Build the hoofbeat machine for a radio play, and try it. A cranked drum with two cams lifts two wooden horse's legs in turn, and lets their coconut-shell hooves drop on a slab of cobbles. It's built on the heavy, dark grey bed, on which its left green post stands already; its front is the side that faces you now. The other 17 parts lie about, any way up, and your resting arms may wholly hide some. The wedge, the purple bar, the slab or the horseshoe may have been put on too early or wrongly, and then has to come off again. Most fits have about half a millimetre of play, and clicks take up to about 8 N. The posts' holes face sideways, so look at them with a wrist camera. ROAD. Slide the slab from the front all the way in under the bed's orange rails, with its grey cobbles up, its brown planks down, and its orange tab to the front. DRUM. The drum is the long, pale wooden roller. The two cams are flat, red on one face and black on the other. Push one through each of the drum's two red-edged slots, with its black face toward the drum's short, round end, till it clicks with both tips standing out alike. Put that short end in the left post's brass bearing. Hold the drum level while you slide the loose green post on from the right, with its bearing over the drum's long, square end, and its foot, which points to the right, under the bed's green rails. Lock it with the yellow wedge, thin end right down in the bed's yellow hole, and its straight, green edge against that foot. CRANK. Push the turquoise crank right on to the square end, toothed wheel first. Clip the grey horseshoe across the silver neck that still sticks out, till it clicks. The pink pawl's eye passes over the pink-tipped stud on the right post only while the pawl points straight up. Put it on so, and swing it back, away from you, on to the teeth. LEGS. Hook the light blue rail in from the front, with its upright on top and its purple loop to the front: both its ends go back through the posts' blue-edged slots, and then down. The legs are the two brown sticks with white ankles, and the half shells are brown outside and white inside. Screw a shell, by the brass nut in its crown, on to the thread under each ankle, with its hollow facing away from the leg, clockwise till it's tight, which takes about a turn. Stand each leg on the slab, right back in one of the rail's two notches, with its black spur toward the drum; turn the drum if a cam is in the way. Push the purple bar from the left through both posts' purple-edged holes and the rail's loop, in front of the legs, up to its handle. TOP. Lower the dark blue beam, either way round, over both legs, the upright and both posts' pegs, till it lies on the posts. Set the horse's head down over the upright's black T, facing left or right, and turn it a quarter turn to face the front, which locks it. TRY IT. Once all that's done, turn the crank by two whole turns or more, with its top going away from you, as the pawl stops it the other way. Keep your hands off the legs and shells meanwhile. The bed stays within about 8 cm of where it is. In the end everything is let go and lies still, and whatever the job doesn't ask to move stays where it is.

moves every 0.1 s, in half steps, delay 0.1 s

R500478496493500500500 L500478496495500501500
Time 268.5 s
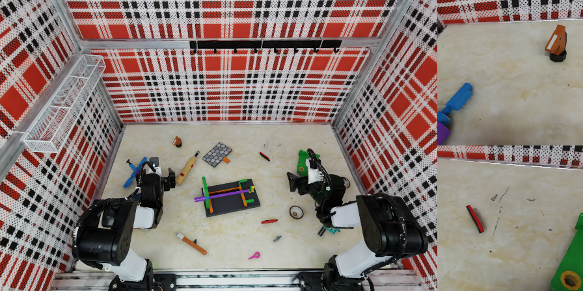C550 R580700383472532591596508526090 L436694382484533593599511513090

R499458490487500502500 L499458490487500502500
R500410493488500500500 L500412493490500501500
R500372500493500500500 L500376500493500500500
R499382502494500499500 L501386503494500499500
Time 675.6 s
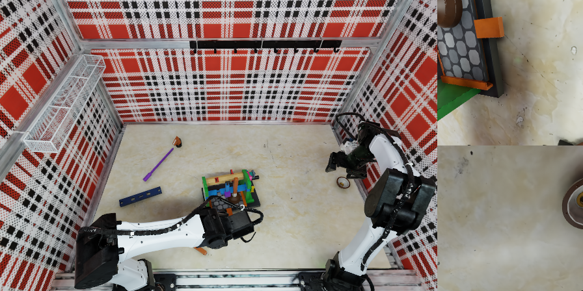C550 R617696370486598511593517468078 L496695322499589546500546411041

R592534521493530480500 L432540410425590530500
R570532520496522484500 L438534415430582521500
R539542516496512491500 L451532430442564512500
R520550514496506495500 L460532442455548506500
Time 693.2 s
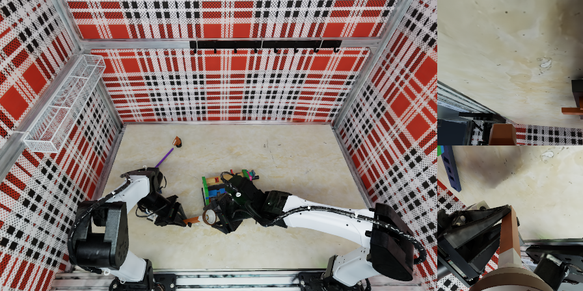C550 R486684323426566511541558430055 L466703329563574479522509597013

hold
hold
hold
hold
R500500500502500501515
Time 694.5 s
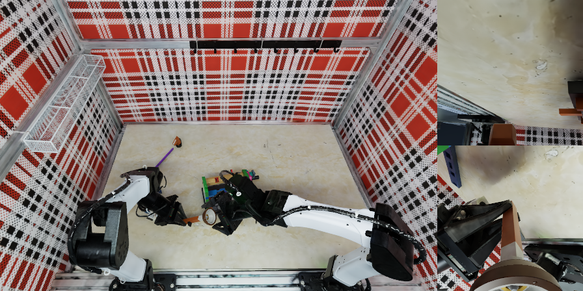C550 R486683324425565510549565442069 L465703330563575480522508597013

R502506501611404484500 L501498494
R501508498618400481500 L500498496
R502508497621396480500 L502498497
R502508497622394481500 L502498497
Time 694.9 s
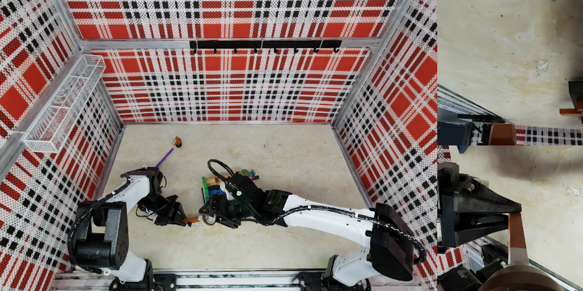C550 R487684325424565509565575509069 L465703330563575479522508597013

R503508499623394479500
R504508498623394479500
R503510495623394479500
R502510497625394480500
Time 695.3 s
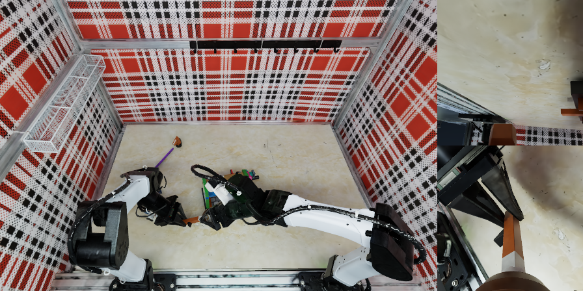C550 R487684327425565509547543577069 L465703329563575479522509597013

R503510495623394479500
R504510498622396481500
R505510496622396481500
R505512496622396481500
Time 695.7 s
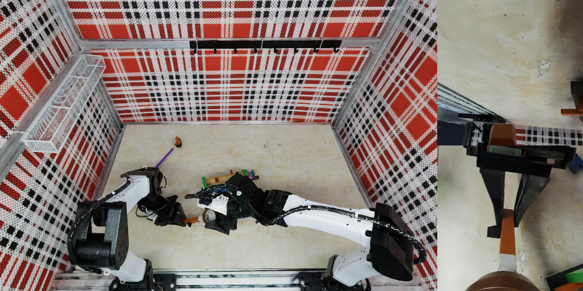C550 R486683329425566509507494600069 L465703329563575479522509597013

R506512494623396479500
R506514494623396479500
R506514497623396479500
R506514497625396480500
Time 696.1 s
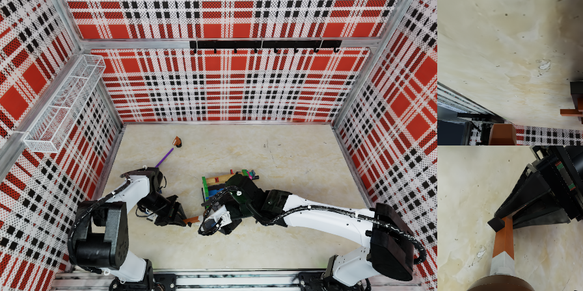C550 R485681328426566509457442570069 L465703329563575479521509597013

R505514499624398482500
R507512500589426487500
R506510501556456491500
R506510501528478496500
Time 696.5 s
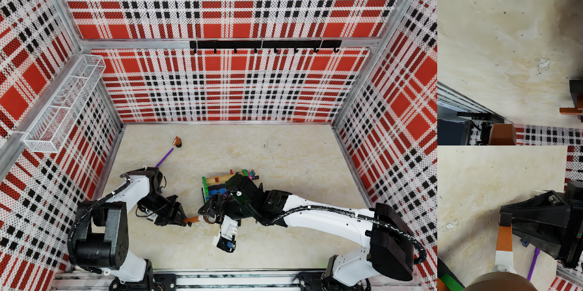C550 R484681327426566510434425508069 L465703330563574479521509597013

R504510500514490496500
R504510500505496499500
R504510500
R504510500
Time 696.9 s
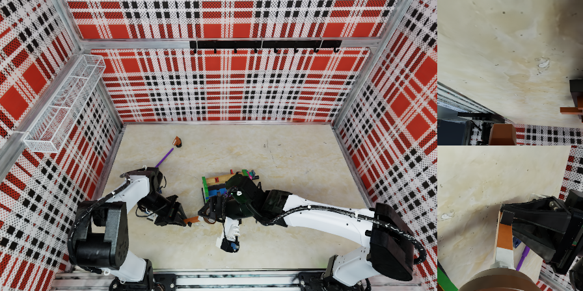C550 R484680328425566510434425495069 L466703330563574479522509597013

R505510499
R506510497
R506508497
R505504499
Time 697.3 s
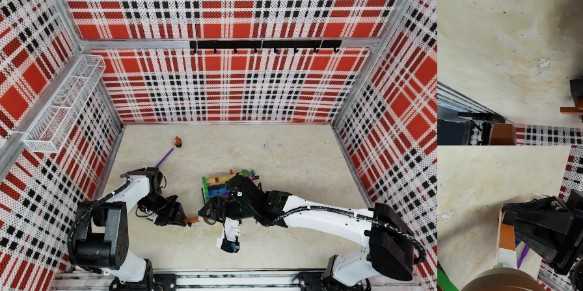C550 R484682327425566510434425495069 L465703330563574479522509597013

hold
hold
hold
hold
hold
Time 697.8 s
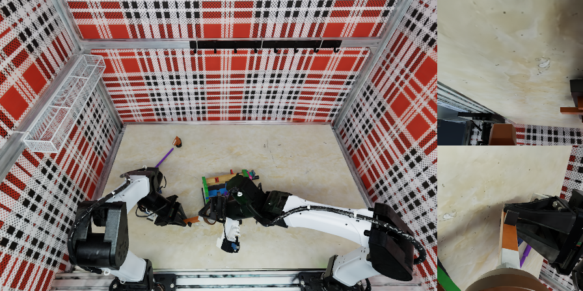C550 R484682328425566510434425496069 L465703330563574479522509597013

R503502499499502497495
R501502498499500497495
R500502500501500498490
R498500499500500500490
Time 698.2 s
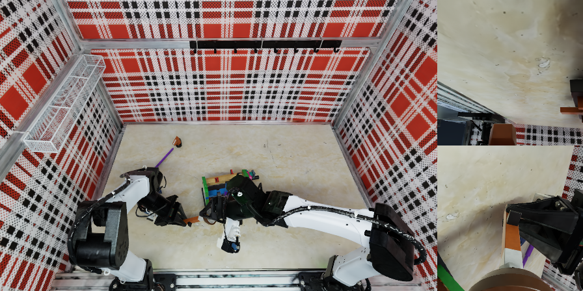C550 R485682327426567510433426497063 L465703330563574479522509597013

R497498501500500500490
R497498501500500500490
R497498501500500500490
R497498501500500500495
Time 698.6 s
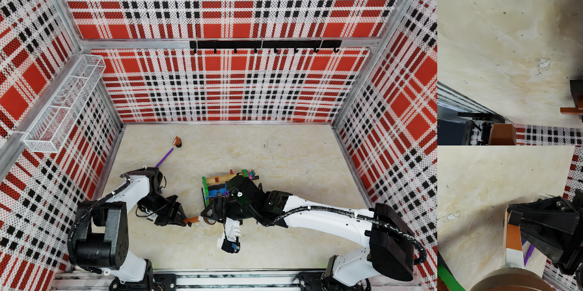C550 R485682327426567510433426497055 L465703330563574479522509597013

R497498501500500500495
R497498501500500500495
R499498502500500500505
hold
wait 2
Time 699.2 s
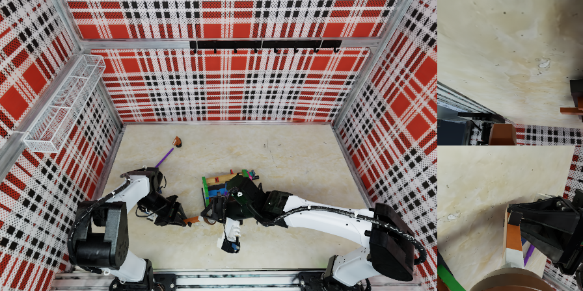C550 R485682327426567510433426497055 L465703330563574479522509597013

hold
R497500501492506502508
R499500502485514503500
R498502499465530505500
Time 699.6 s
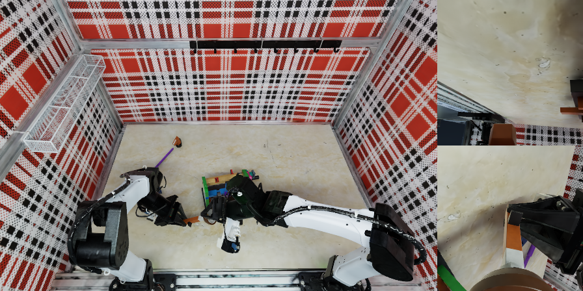C550 R485682327426567510433426499055 L465703330563574479521509597013

R497502498449544507500
R498502499437554509500
R499502502429560510500
R499502502427564510500
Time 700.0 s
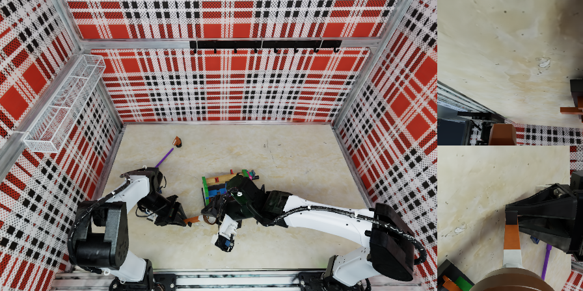C550 R486682328426567510438427529055 L466703329564574479521509597013

R497502501424564511500
R498502499424564511500
R498502499424564511500
R497500498424564511500
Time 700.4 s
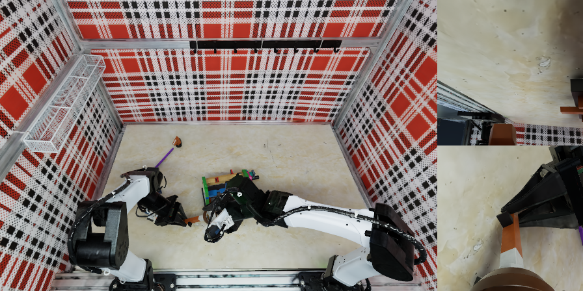C550 R486683328426567509456442569055 L466703329564574479521509597013

R498500499424566511500
R497500501424566511500
R497500501424566511500
R497500501424566511500
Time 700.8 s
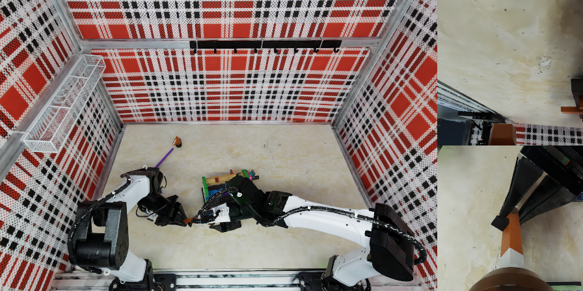C550 R487684328426567508485471594055 L466703329564574479522509597013

R497498501424566511500
R500500500500500500500
R500500500500500500500 L500500507
R499500502505496499500 L501500510
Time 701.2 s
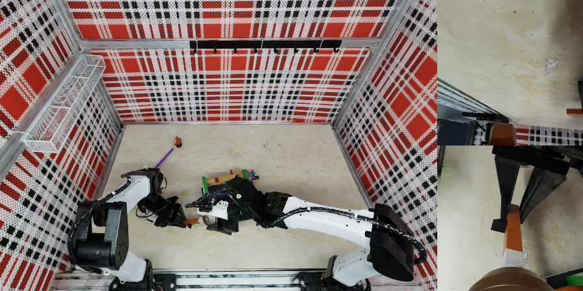C550 R487685326426567507503493600055 L466703328563575478523510597013

L500500504
L500500504
L500502504
L500502504
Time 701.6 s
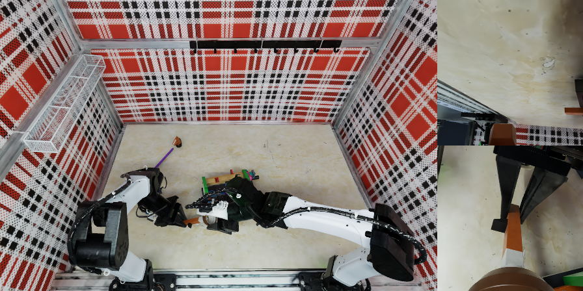C550 R487685327427567508503492600055 L466703329563575478523509597013

R500500500502498501490 L500502504
hold
hold
hold
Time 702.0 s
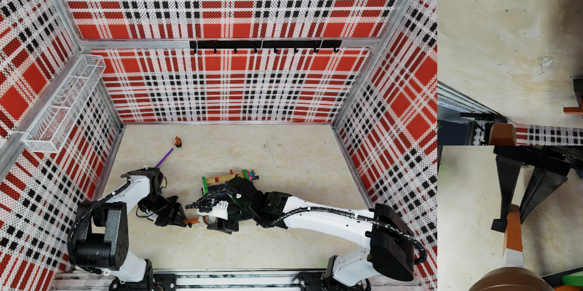C550 R487685327427567508503491600055 L466703329563574479523508597013

hold
R499500497489506503490
R498500496479514504490
R498500496472522504490
R498500496466526506490
R498500496469524505490
R497500498474520505490
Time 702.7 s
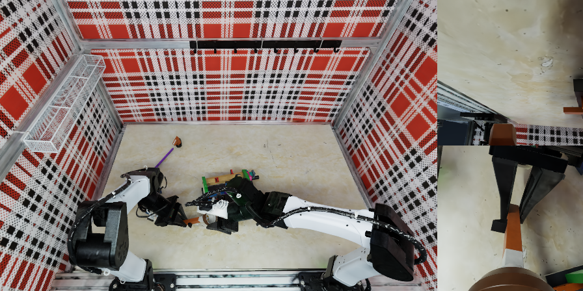C550 R487685327427567508506496600055 L466703329563574478523509597013

R498500499477518503490 L500500504
R498500499479518504490 L500500504
R497500501482516503490 L500500504
R497500501482516503490
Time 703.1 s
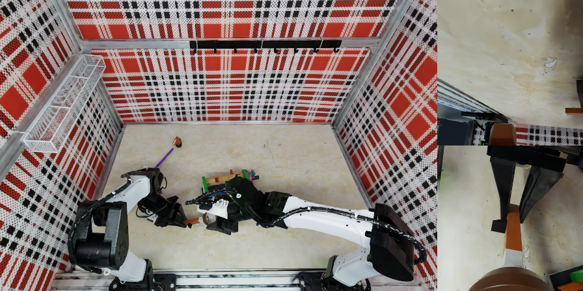C550 R487685326426567507508498600055 L466703328563574478523510597013

R497500501482516503490
R497498501484514504490
R499498502485514503490 L500500504
R499500502487512502490 L500500504
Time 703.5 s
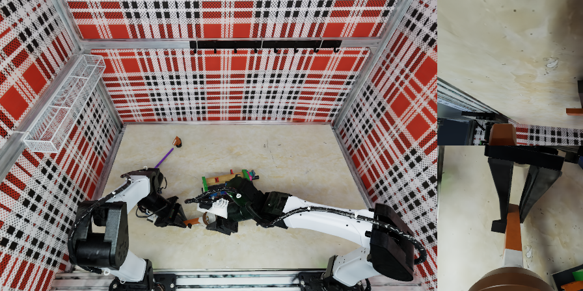C550 R487685326426567507510502599055 L466703328563574477523511597013

R499500502489510503490 L501500505
R499500502492508502490 L501500505
R499500502495506501490 L500500507
L501500505
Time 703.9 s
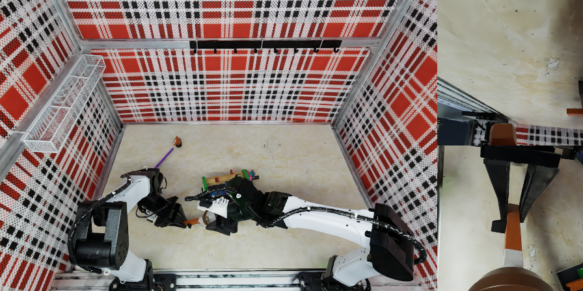C550 R487685326426567506514506599055 L466703328563574477523511597014

L501500505
L501500505
L501500505
L501500505
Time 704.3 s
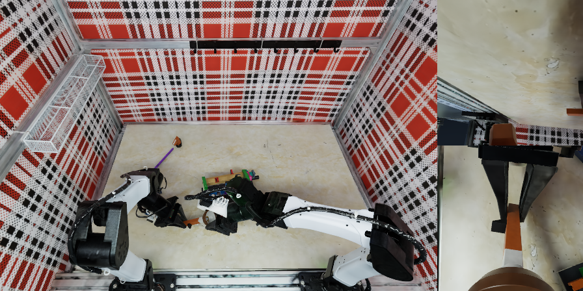C550 R487685326426567506515507599055 L466703328563574477523511597014

L501500505
L500500504
L500500504
hold
hold
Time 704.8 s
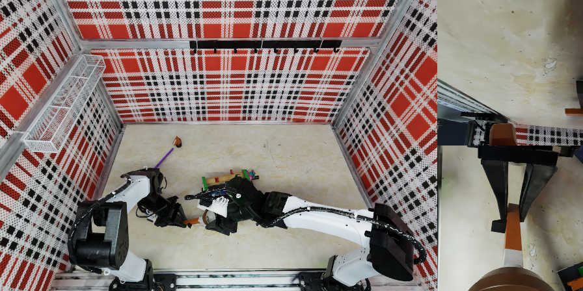C550 R487685326426567507515507599055 L466703328563574478523510597014

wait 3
R500500500507492500490
R502500501513488498490
R502500501513488498490 L501498498500498500524
R503500499513488498490 L501498498500500500524
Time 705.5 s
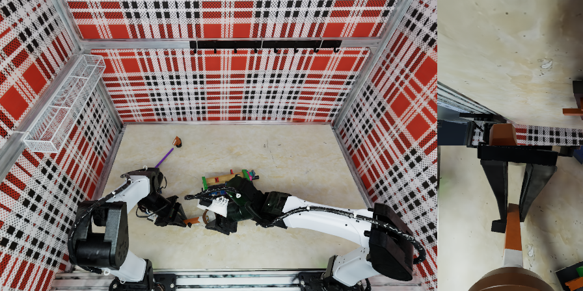C550 R487685327426567508516506598055 L466703330563575480521509597018

R502500497513486498490 L501498491498502499519
R503502495515484497490 L504494473494510499500
R504502493515482497490 L504494470494510499500
R502502492516482496490 L504494470494510499500
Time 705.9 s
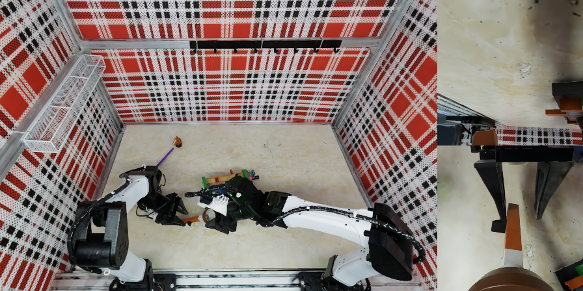C550 R487685327426567509519508598055 L465704333564576485517505598037

R502502492516482496490 L487474471491510499500
R504504493516482496490 L469456475489510498500
R505504496514486496490 L470440492496508495500
R505504496512488495490 L472434512505506491500
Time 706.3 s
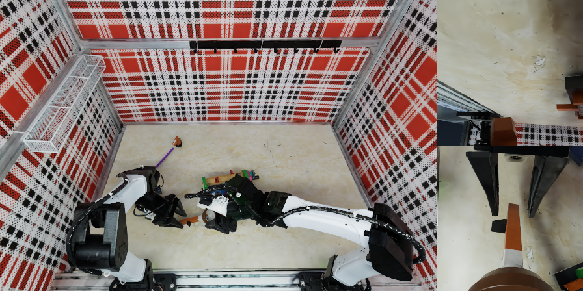C550 R487685327426566508515506599055 L463700331564575481520507598037

R530492488512488503490 L492418530521510480500
R556480479514488508490 L503402546535510472500
R583456472519486518490 L513374568551512460500
R589430478527484530490 L518354580563512456500
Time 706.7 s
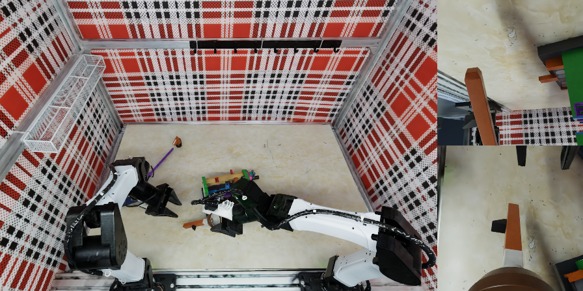C550 R495685324425565507509500600055 L460687339570571491524489596037

R593406499544478544490 L519342586571514454500
R595396516558472555490 L520340588573514455500
R585390545579470560490 L518346585572514456500
R570384559596468561490 L516354588570514460500
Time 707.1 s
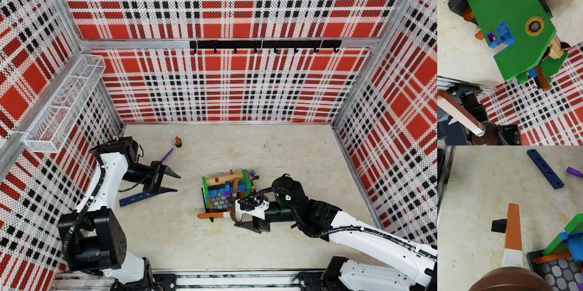C550 R510672327413546514506482598055 L462666352580559508525454585037

R541388577609470552490 L511380576561512466500
R522392589617474545490 L510398566553512473500
R496406597609480536490 L514428552540508479500
R482422603601488529490 L517446547532506484500
